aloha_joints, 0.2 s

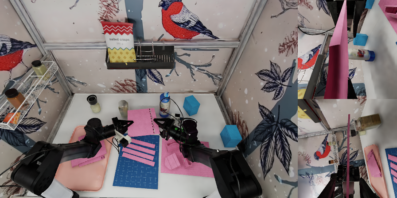R joints 19 90 35 50 -41 94, 355 -69 201, 50 86 -7, -16 1 -99, 41. L joints -19 93 35 54 42 85, 354 59 197, 49 -87 -7, -15 -1 -99, 3. Camera -86 -64 875, 67 4 -74, 4 -100 -2
[-0.337, 1.616, 0.612, 0.941, 0.726, 1.475, 0.03, 0.336, 1.579, 0.610, 0.878, -0.707, 1.646, 0.43]

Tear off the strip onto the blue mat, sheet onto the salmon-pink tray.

[-0.337, 1.616, 0.612, 0.941, 0.726, 1.476, 0.00, 0.317, 1.629, 0.643, 0.890, -0.730, 1.636, 0.44]
